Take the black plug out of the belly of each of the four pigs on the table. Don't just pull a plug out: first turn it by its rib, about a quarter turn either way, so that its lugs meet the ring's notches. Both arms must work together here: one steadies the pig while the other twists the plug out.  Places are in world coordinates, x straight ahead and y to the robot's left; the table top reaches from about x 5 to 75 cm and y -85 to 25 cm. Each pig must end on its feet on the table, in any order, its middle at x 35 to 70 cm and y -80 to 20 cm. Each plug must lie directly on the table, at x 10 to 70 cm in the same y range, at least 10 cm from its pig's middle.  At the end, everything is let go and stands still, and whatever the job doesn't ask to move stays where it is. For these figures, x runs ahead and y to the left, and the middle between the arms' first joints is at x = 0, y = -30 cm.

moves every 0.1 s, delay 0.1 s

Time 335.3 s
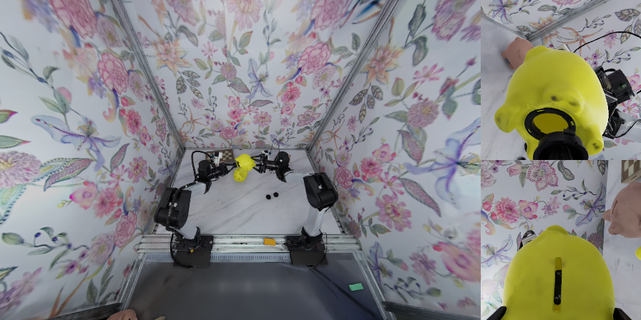C550 R522669389404510525511599500075 L490662377586508551530411464001

R536481505517499478490 L472520483481489514500
R537484501517498477490 L472530483477488515500
R536492497515497476490 L473533483476487515500
R536498496513496475490 L473529482477487516500
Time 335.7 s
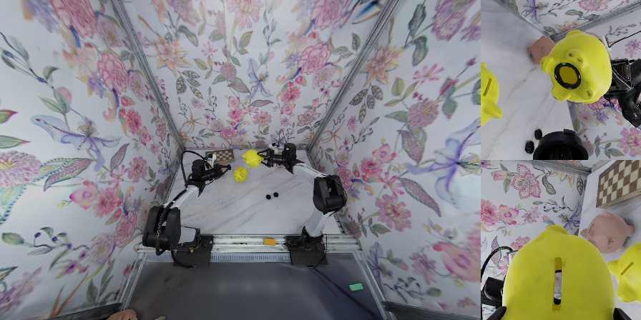C550 R533663393407524529529595515075 L483667371578527556542411484001

R535501496513497474490 L473525482479488516500
R536501496513497474490 L472522482480488516500
R534508495513497474490 L473525482479488516500
R533512495512497474490 L474528481479488516500
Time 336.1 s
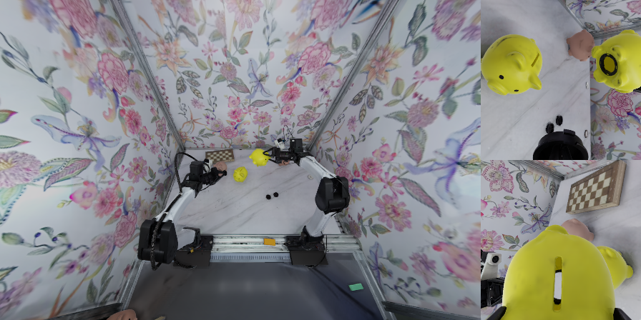C550 R544663395415541533550582528075 L476672365567549557554416508000

R529518495512497475490 L476530482479488516500
R526521496513497475490 L477531483480488516500
R520525496514498475490 L480531486480488515500
R516528496514498475490 L483531488480488515500
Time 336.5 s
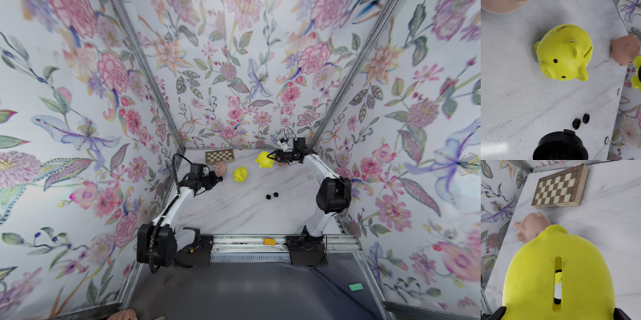C550 R553672395428558538569561537075 L469682359550570551564431534000

R511531494514499475490 L486533491479488514500
R506527496517498475490 L487536493479487514500
R499524497519498475490 L488537494479486515500
R496521499520498475490 L489536495479486515500
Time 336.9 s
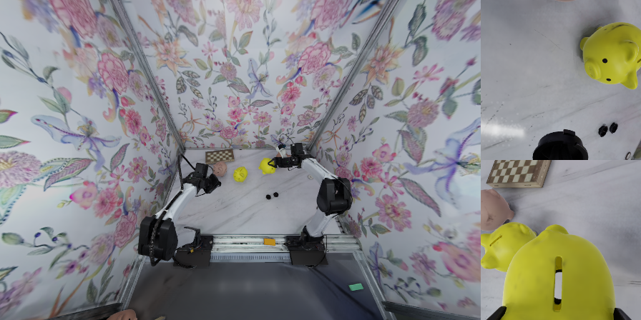C550 R555685393441569542580542542075 L467691356537584540567446551001

R496521501521499476490 L490534497480486515500
R497521503521499476490 L490533498480486515500
R498520505520500479490 L490534498480485515500
R499517507519500481490 L491534497480485515500
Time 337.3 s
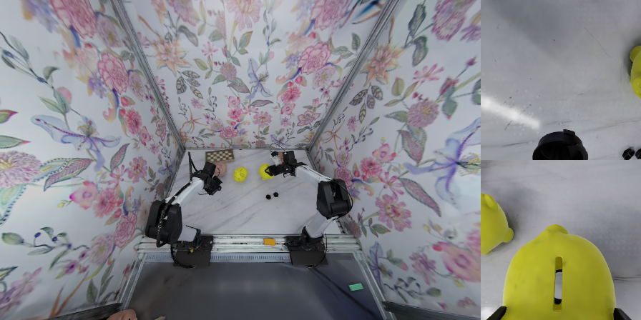C550 R552699390459576550586514550075 L467702356520595523565470569001

R500510509516501488490 L491534496480485515500
R501506510512501493490 L491533495480486515500
R501499510509501497490 L492523495485490512500
R500499508507501499490 L492521494488491510500
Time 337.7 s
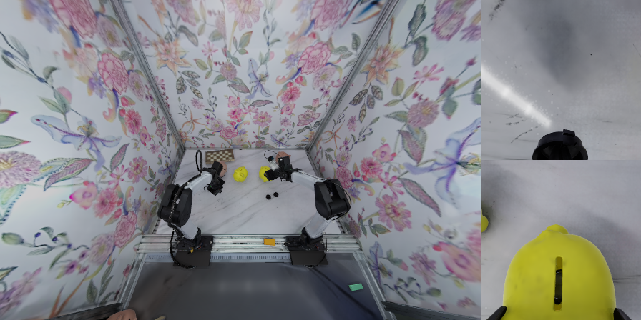C550 R553702391465575557587503550075 L466711357508599510560487579001

R499502505504500499490 L492519493490493509500
R499506502 L493520494490494508500
R498506501 L494518494491495507500
R498505500 L494515494493497505500
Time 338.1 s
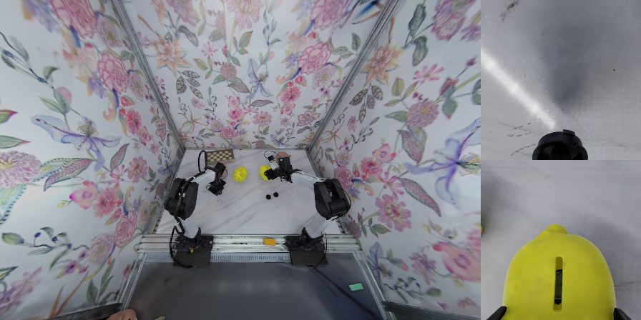C550 R553702392465573559587501550075 L466716356503600503556496583001

R499505499 L494513494495498504500
R499504499 L495513495496499504500
R498504499 L495514495496499504500
R498504499 L495516494496499504500
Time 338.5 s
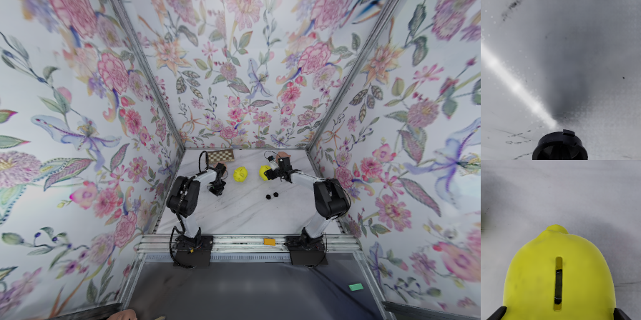C550 R553702392465573559587501550075 L466717357503600502555497584001

R498503500 L494518493496500504500
R498502500 L494516492496500504500
L494514491495500504500
L494511491495500504500
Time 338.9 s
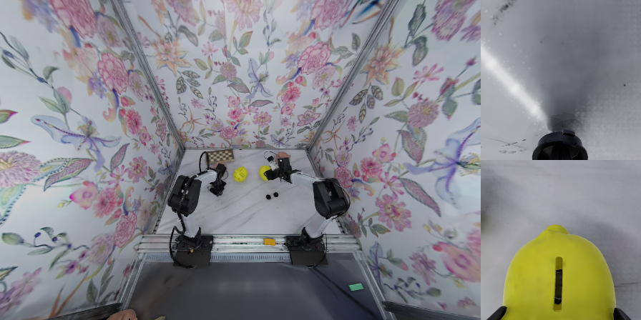C550 R553703392466573559587500550075 L466719357502600502555497584001

L494510491496500504500
L494510491496500504500
L494510491496500504500
L495509491496500503500
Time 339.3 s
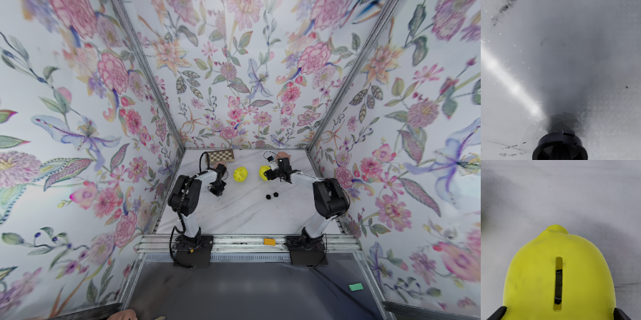C550 R552703392466573559587500550075 L465721356501600501555499584001

L496506494497500502500
L497502496
L499500498
L499500498
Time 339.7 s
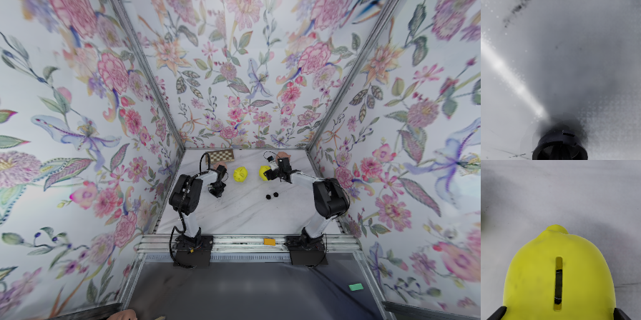C550 R552703392466573559587500550075 L465722355499600500555501584001

L499500498
L499500498
hold
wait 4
R500500500500500500519 L501500500500500500514
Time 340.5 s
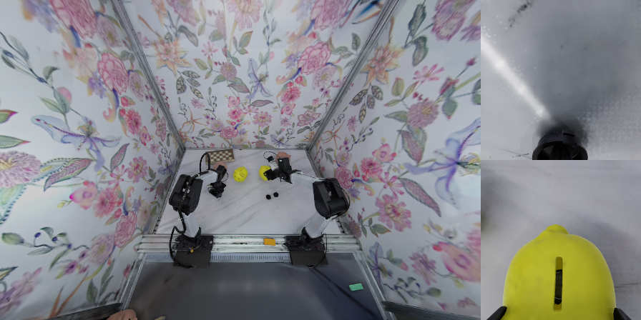C550 R552703392466573559587500550075 L464722355499600499555501584002

R500500500500500500519 L501500500500500500509
R500500500500500500517 L500500500500500500506
hold
hold
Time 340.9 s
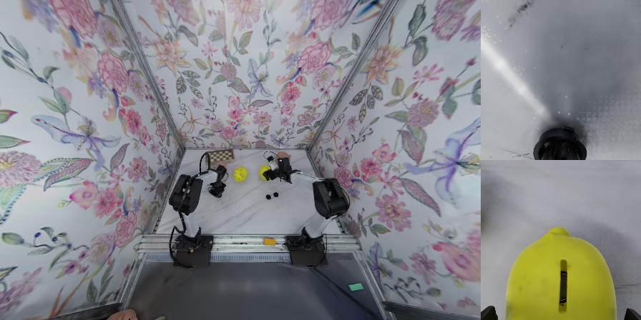C550 R552703392465572560587500550092 L464722355499600499555501584009

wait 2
R502497497500500500500 L500495500501500499500
R503493495501500501500 L500491500503500499500
R506484490503501501500 L501480501507500497500
R508475486506501502500 L502470502511500496500
R514459484506501502500 L502454505515503498500
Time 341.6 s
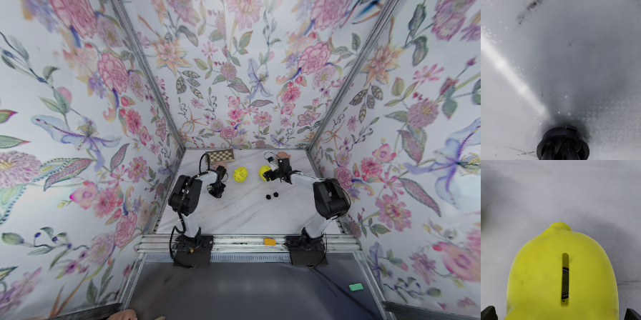C550 R553702390465572560587500550092 L464719354500600502555499584009

R520449485505501502500 L502445506517507500500
R530458495503502501500 L495445507517510503500
R538472504500503500500 L489447509518512505500
R535484509 L488454511516511506500
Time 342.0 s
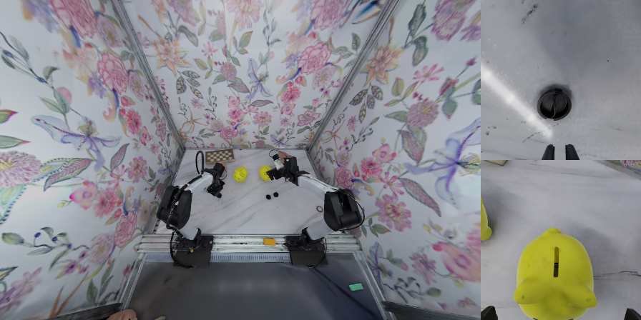C550 R561689389467568565588498547092 L464705354501599517560486579009

R533491512498502500500 L482457516518512506500
R531496516 L476457520519512506500
R528500516498501501500 L475461520519511506500
R530501518 L471462521520512506500
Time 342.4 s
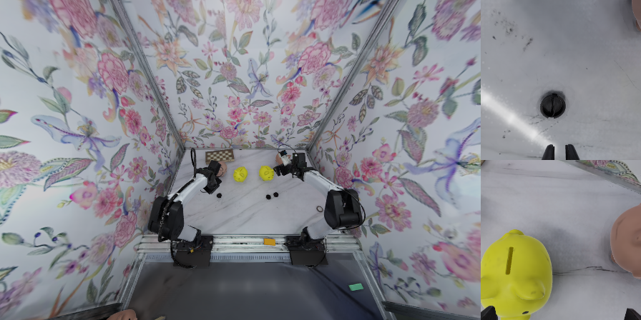C550 R572687394470568567590497543092 L457694356498595530568479571009

R531499519498501501500 L470464522520514507500
R528496519 L471469522519513506500
R531496520500501501500 L471468523520514507500
R531498519499501501500 L471466524522516507500
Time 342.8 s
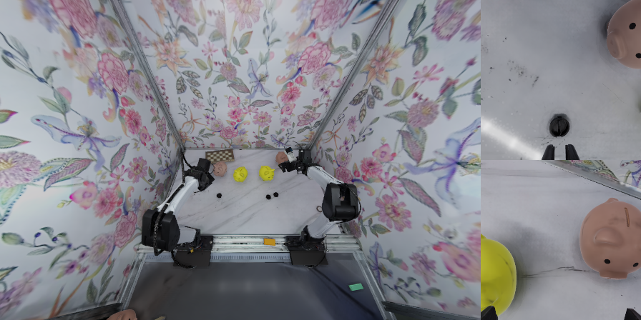C550 R582687401473569567591497540092 L447687359496590542575475561009

R528499517 L475467524521515506500
R528498518499501502500 L475463525522516505500
R526498515499501502500 L477462527523517506500
R523498514499501502500 L477463526522516505500
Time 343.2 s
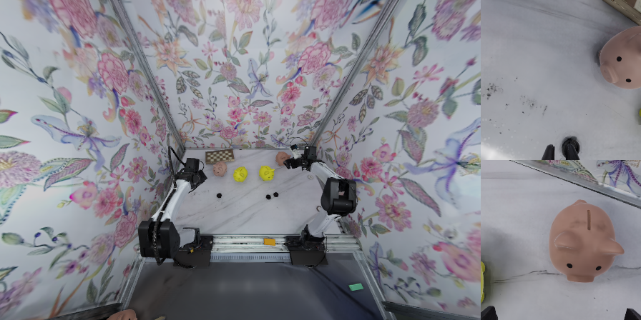C550 R592688407475569568593496537092 L436681363496584554581471551009

R519499510499502502500 L481464524523516506500
R513500507 L486465523522516505500
R509499504498501502500 L490467521521515505500
R508498504 L492467520520514505500
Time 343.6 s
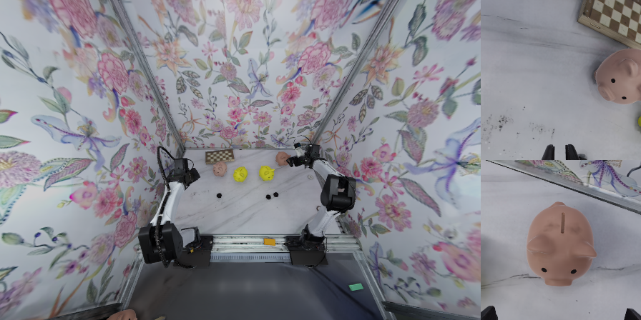C550 R597688411477569568594496535092 L429677367499577564586469539009

R508498503499501501500 L494469518519512505500
R507499502 L495471516518511505500
R505500500 L496472515517509504500
R504500500 L495472515517509504500
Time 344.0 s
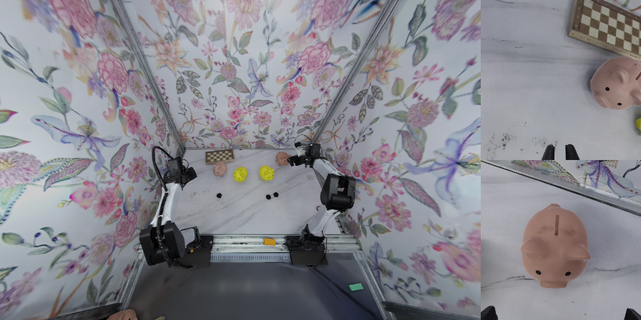C550 R598688411477569569594496534092 L426674369502572570590468530009

R504499500 L495471515517508504500
R504499500 L494471514517508504500
R505499500 L497473513515507504500
R504499500 L499475512513506504500
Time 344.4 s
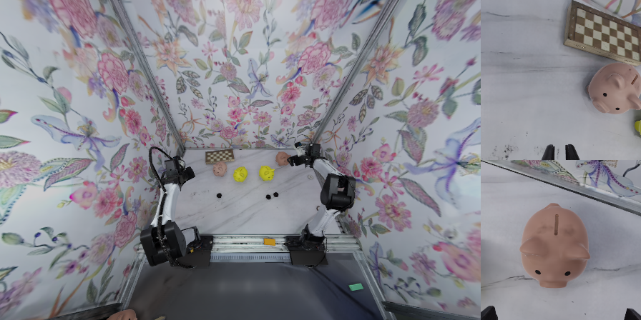C550 R599687411478569569594497534092 L424673370504568573591467526009

R502500500 L501476511512505504500
L501477510512504503500
R498500499 L501477510511504503500
L501478509511504503500
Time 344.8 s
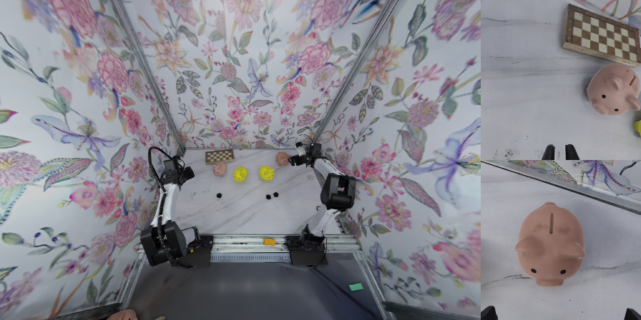C550 R599687411477570568594497534092 L425672371505567574592467524009

L500480508510503503500
L499484507508502502500
L498490505505501501500
L499496503
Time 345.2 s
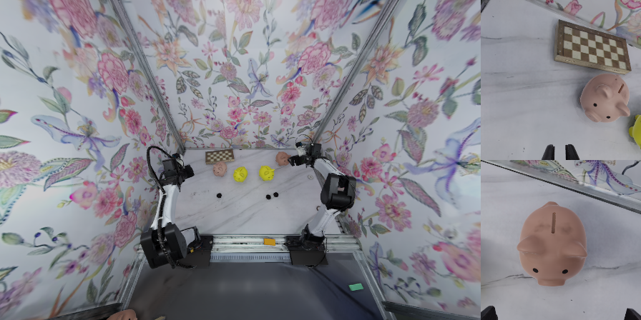C550 R599687411477570568594498534092 L425667373506560580593467518009

hold
hold
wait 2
R491507510499499501500
R483515520
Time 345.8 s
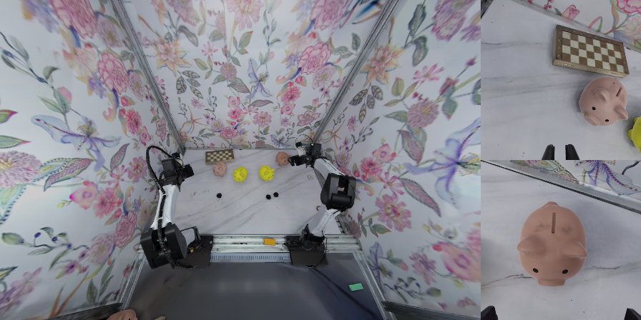C550 R599687412477570568594498534092 L425667373506560580593467518009

R484517521
R481523523497500501500
R485521524
R491515524
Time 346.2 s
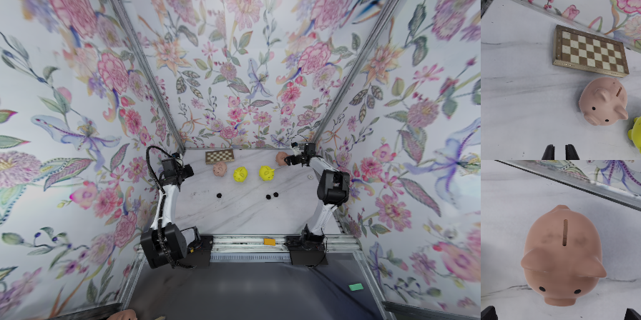C550 R593694418474571565593500537092 L425667373506560580593467518009

R493516520499504499500
R495515518499505499500
R496512518500505499500
R497511514500504499500
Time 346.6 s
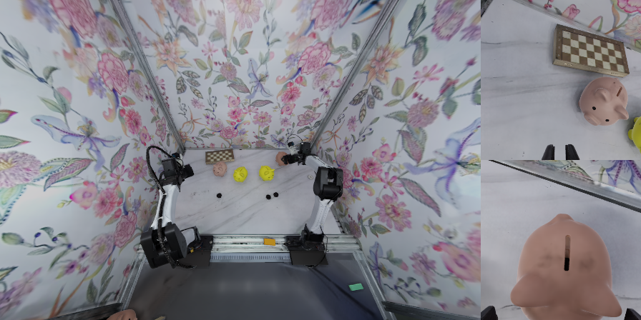C550 R591699423474572564593501536092 L425667373506560580593467518009

R499509512500505500500
R499507512501505500500
R499507512501505499500
R498507511501504499500
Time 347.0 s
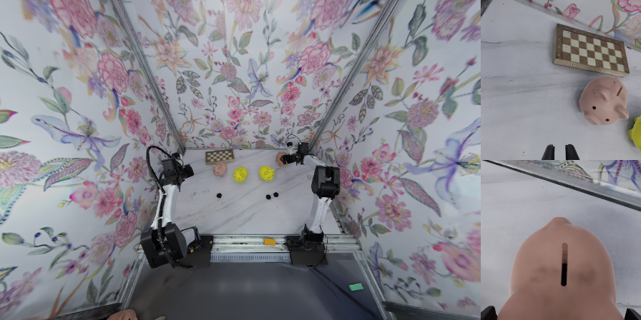C550 R591702426476573564594501534092 L425667373506560580593467518009

R497508511501504499500
R498508511500503499500
R499506509500503499500
R499503507
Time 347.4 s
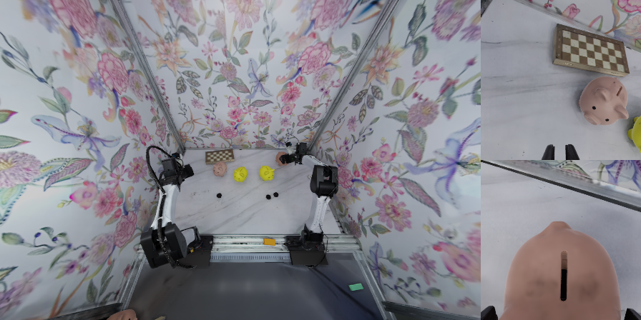C550 R590703428476573564594501534092 L425667373506560580593467518009

R499503503
R499503503
R499503503
R499503503
R499503502
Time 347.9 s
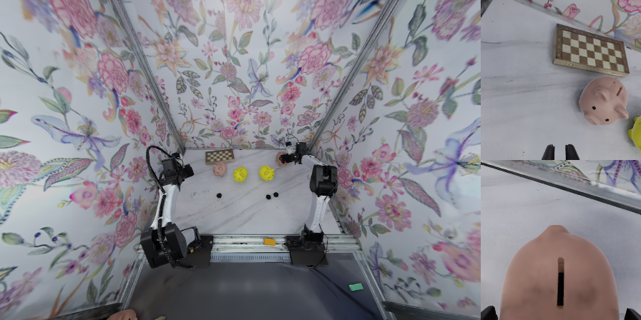C550 R590704428477573565595501533092 L425667373506560580593467518009

R500502501
hold
hold
hold
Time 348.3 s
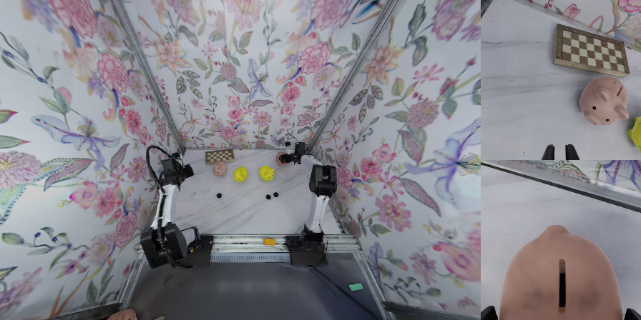C550 R590704429479573565595500531092 L425667373506560580593468518009

hold
hold
hold
R500501500500500500460
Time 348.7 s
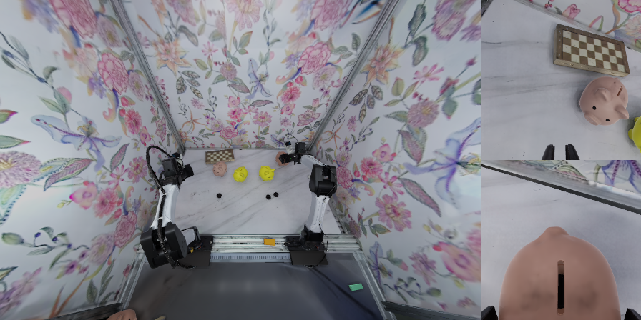C550 R590704429479573565595500531092 L425667373506560580593468518009

R500501500500500500460
R500501500500500500460
R500502499500500500460
R500502499500500500460
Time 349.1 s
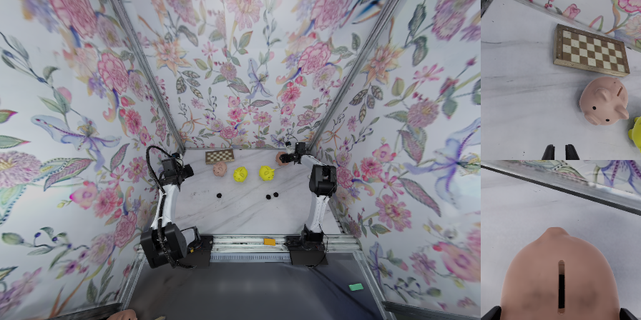C550 R590704429479573565595500531083 L425667373506560580593468518009

R500502499500500500460
R500502498
R502495499497499506490 L510500501504505500500
R503488498494499512490 L520499501507510500500
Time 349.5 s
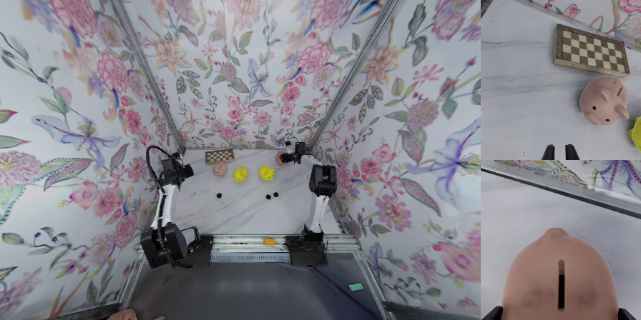C550 R590703430479572566595500531080 L425667373506560580593468518009

R504474499491498518460 L532499502510514500500
R505461499490498523460 L541500501513518500500
R503464498493498519460 L533498502511515500500
R496460492493498520460 L531496502512515500500
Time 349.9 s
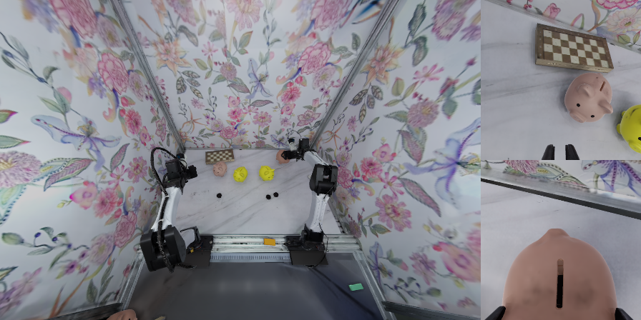C550 R594694432467571562594517530077 L434668373517553583594465503009

R489461487490497522460 L532495503513515501500
R487464488491496520490 L530498501512514501500
R482461484491496522490 L534498501513516501500
R476463476490497524490 L535495502514517501500
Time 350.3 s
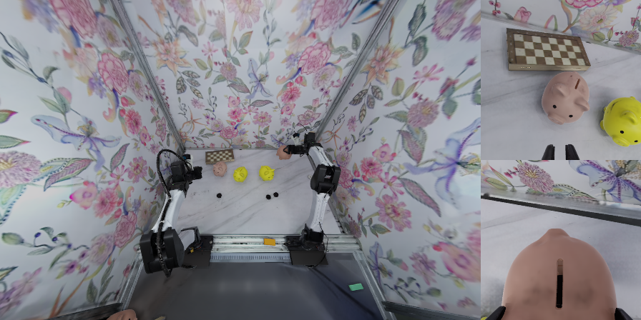C550 R591685431456569558590532530077 L442668374526547584593465491009

R480471478491498521490 L530495501512514501500
R474471474491498522490 L533495501513515501500
R469465472493498523490 L535496501514516501500
R472465474496498520490 L530498500512514501500
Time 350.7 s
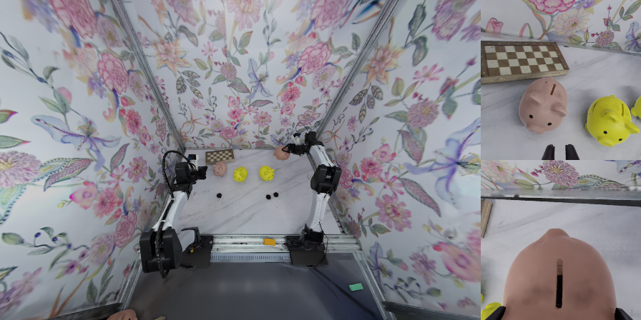C550 R585684426444566549582552524077 L451667375537539584591467475009

R469459472497498521490 L531499500512515501500
R463453472500497522490 L533499500513516501500
R465454476502497519490 L530501499511514501500
R461455475502496521490 L532501498512515500500
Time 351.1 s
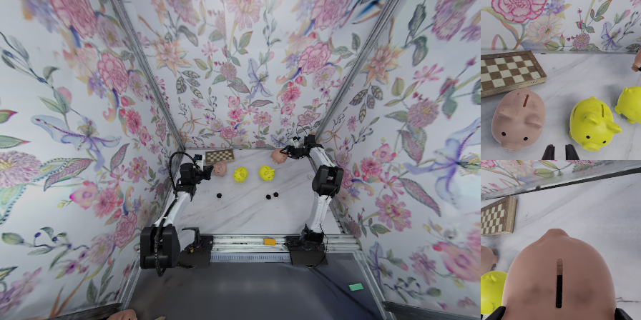C550 R578683417434561544572567516077 L461667376549531582587469460009

R460456475502497522490 L533499499513516500500
R467460478502497520490 L529499498512514501500
R465458477502497521490 L532499498513515501500
R463456477502498522490 L533498497514516501500
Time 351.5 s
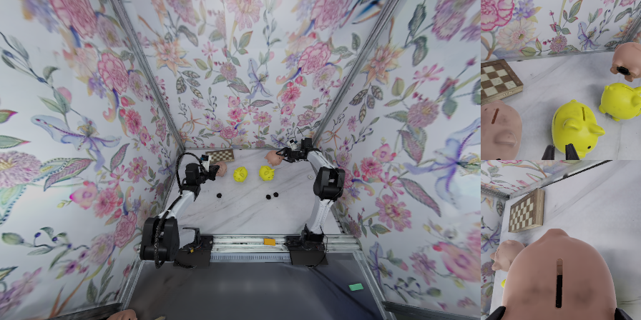C550 R568681411425551542560579512077 L469667377558524578581473448009

R468458477502498520490 L529499497512514501500
R464456476503497521490 L530500496512515501500
R463455476503497522490 L532499495514515500500
R468459478503497520490 L529499495512514500500
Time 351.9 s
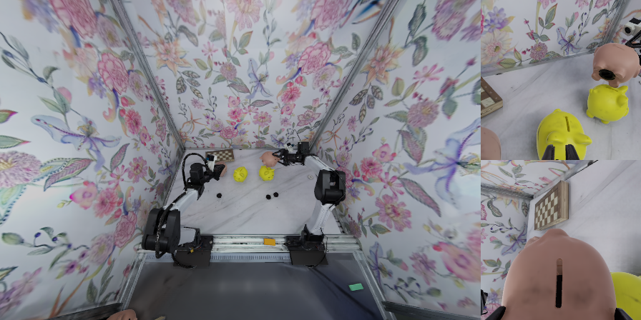C550 R558679404418540540545589505077 L478666379568517571573478436009

R466458477503497521490 L530499494513515500500
R466457478504497521490 L530497494514515500500
R469459477504497520490 L529496495513514500500
R471457480505497519490 L528495495513514500500
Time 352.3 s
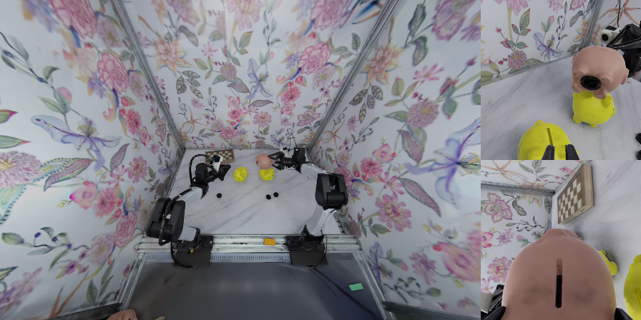C550 R548678397412528538529596498077 L487669378577513563564482425009

R477457484506497518490 L524489496514512500500
R481459485506498516490 L522487497514511500500
R484461486506498514490 L520490496512510500500
R487462487507498511490 L516492496510509500500
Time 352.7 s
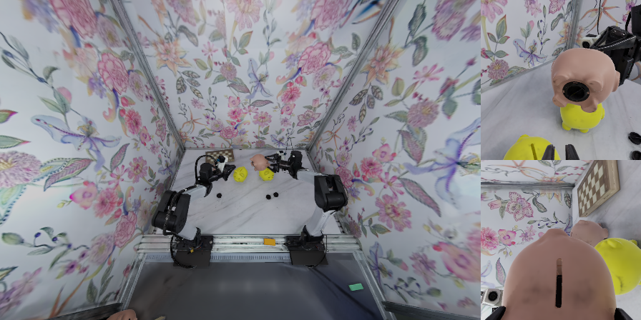C550 R542676393409517538515599494077 L494668379582508556557488418009

R489463489508498510490 L513494496509508500500
R491465490508498509490 L512495496509508500500
R492468490507498509490 L512496496509508500500
R492471489507498508490 L513496496509508500500
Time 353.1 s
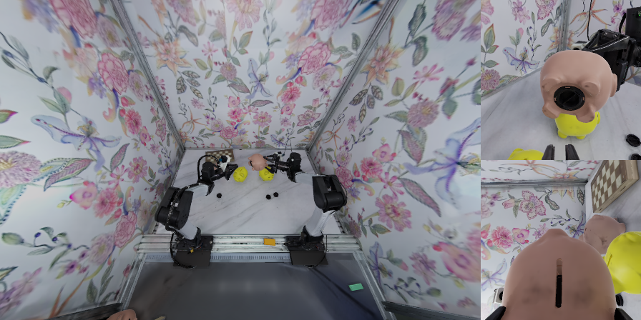C550 R539673392408509537507599493077 L497667379586505552552492415009

R491474489506499508490 L513496495509508500500
R493476491506499506490 L510496495507507500500
R496478494506499504490 L506496495506505500500
R499479497507500503490 L503497495505504500500
